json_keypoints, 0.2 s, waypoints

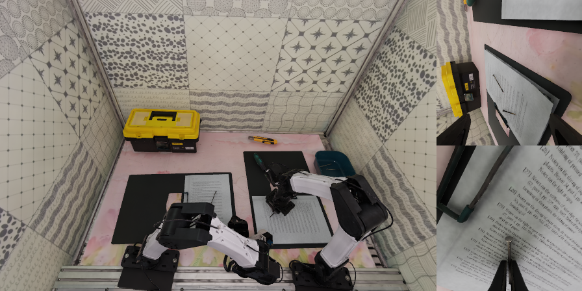R 231 -166 21, 0 0 -100, -70 -71 0, 7. L 112 8 85, 83 15 -55, -53 -14 -84, 89. Camera -208 67 902, 66 4 -75, 8 -100 3
{"right": {"points": [231.1, -166.3, 141.2, 240.4, -156.7, 21.2, 221.5, -175.8, 21.2]}, "left": {"points": [12.5, -10.3, 150.6, 82.9, -0.1, 39.7, 140.2, 15.2, 130.6]}}

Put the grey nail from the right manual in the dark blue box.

{"right": {"points": [231.7, -168.7, 136.4, 238.4, -161.4, 16.4, 224.3, -175.6, 16.4]}, "left": {"points": [13.0, -10.0, 151.7, 82.5, -0.2, 40.3, 140.4, 15.2, 130.3]}}
